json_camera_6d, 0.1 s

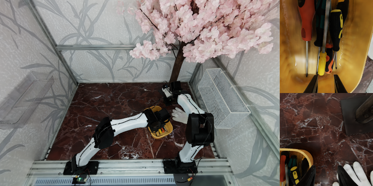R 204 67 931, -18 22 96, 93 -29 24, 37. L 132 233 856, 29 38 88, 86 -52 -6, 27. Camera 884, 0 -64 -77
{"right": {"position": [0.204, 0.067, 0.931], "rotation": [-0.333, -0.930, 0.155, 0.926, -0.291, 0.242], "gripper": 0.037}, "left": {"position": [0.132, 0.233, 0.856], "rotation": [-0.429, -0.766, 0.479, 0.855, -0.515, -0.058], "gripper": 0.027}}

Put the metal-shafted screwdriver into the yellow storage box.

{"right": {"position": [0.204, 0.067, 0.931], "rotation": [-0.333, -0.930, 0.155, 0.926, -0.291, 0.243], "gripper": 0.036}, "left": {"position": [0.087, 0.219, 0.804], "rotation": [-0.423, -0.768, 0.481, 0.854, -0.515, -0.071], "gripper": 0.028}}
